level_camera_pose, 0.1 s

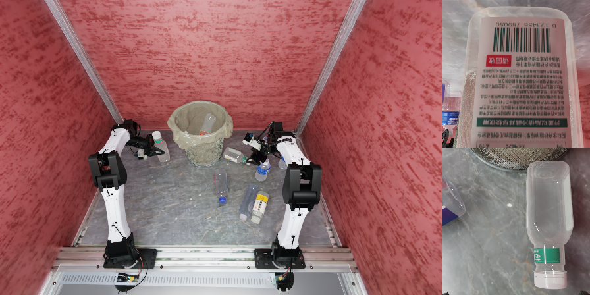R 155 744 562, -58 77 26, 42 1 91, 76. L -317 777 630, 74 64 19, -25 1 97, 54. Camera 885, 1 77 64, 100 -1 0
R539686391442577526542501591076 L421694407574564519475501597054

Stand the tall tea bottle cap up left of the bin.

R538692396462589525547496588066 L420700408574565519475501597041
